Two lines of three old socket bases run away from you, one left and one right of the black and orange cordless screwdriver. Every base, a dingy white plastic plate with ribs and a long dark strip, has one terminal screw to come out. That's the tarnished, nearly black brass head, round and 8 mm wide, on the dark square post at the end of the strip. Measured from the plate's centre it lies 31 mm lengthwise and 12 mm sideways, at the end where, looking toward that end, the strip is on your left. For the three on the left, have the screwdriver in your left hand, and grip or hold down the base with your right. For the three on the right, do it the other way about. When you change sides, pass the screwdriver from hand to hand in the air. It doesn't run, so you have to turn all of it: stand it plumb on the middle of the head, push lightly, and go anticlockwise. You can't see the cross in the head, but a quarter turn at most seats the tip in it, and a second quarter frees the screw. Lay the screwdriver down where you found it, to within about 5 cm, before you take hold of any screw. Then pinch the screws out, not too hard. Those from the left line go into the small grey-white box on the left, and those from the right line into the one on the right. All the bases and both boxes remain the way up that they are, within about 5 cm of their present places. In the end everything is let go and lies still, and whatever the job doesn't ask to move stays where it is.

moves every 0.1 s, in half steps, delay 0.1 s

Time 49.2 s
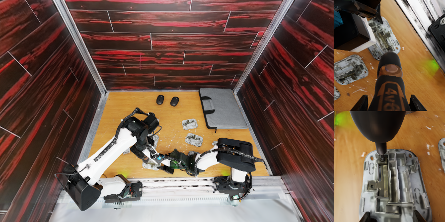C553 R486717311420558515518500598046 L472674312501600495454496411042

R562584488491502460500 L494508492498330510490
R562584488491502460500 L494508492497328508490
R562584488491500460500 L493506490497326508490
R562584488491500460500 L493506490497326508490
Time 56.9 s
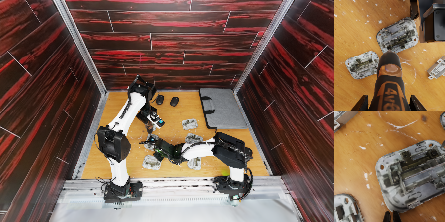C553 R480714333443572540557500582005 L474669355505600496438500422042

L499492498
L499494498
hold
hold
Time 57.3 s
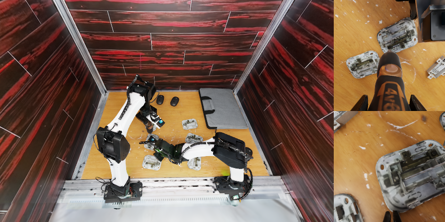C553 R480714333443572540557500582005 L474668355505600497438501422042

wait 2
R492500506500504500500 L501506502
R483500516500508500500 L501510502
R477498521500510500500 L502514504499500503490
R474500525502512499500 L502516504
R482504523501514497500 L500516504
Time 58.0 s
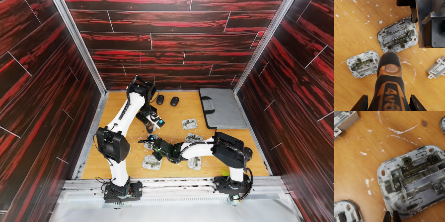C553 R477712334442571541559501581005 L474668355505600497438501422042

R493516518500512496500 L500520504500502504490
R498522514500508496500 L500522504
R500526511500506496500 L500522504
R500520509500506496500 L502522504
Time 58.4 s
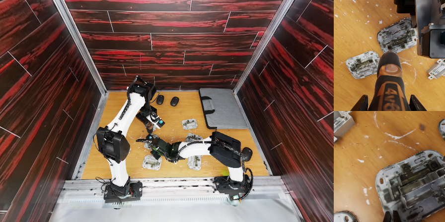C553 R476714336444572542561501579005 L474670355505600497437500422042

R497512508501506497500 L502522504
R497508508 L500520504
R497506508 L499514503
R497506508 L498510505
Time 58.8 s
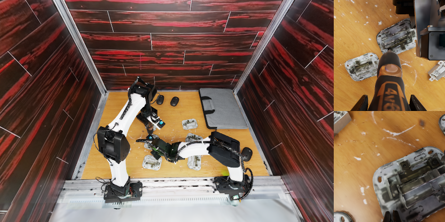C553 R477715336445572542561501579005 L475671355505600496437500422042

R497506508 L497510503
R497506508 L496510502
R498502505 L496510502
L496508502
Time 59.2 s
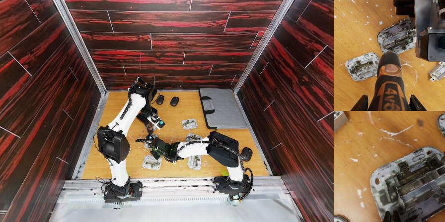C553 R476716337446572543563500578005 L475672355505600496437500422042

L499504503
hold
hold
hold
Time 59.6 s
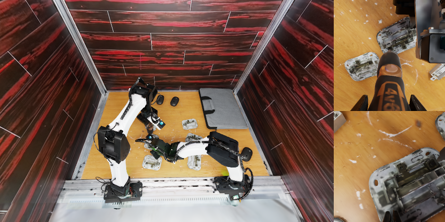C553 R476716337446572544563500578005 L475672356503600497437500423042

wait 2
R505510496498498496500 L499502498498502501490
R510520493497498493500 L499504498
R521534488494498487500 L501504497
R527542486493498484500 L501506497499502503490
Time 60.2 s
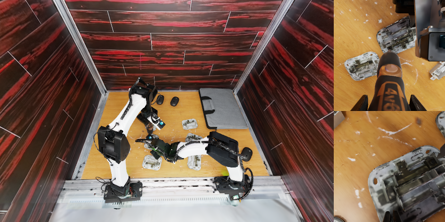C553 R477717337448573543563499578005 L475672356503600497437500423042

R527540486494498485500 L502506499
R532548484492496482500 L502504499
R538554481491496480500
R541558480490496478500 L501502502
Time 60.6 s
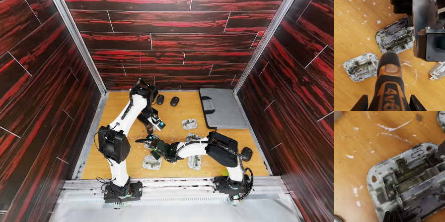C553 R477717337448573543563499578005 L475673355502600497436499423042

R545562478490496476500
R547566477488496473500
R550572476487496471500 L502504499
R554576474486496469500
R556576473486496469500
R554576474487496471500
R553574472487496471500
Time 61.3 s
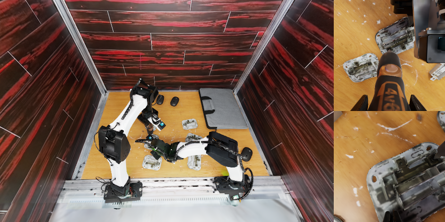C553 R477717337448574543563499578005 L475674355502600497436499423042

R554574474487496471500
R554574474487496471500
R555574476487496471500
R552574475487496471500
R554574474487496471500
R554574474487496471500
R554574474487496471500 L500500500
R554574474487496471500 L500502500499500503490
R554574474487496471500 L501504502
R554574474487496471500 L501504502
R554574474487496471500 L499506503
R552574475487496471500 L499508503
R554574474487496471500 L499510503496500502490
R554574474487496471500 L499512503
R554574474487496471500 L499514503
R554574474487496471500 L499518503495500502490
R554574474487496471500 L499522503491500504490
R554574474487496471500 L498528501489500505490
R554574474487496471500 L498528501489500505490
R552574475487496471500 L497526499489500505490
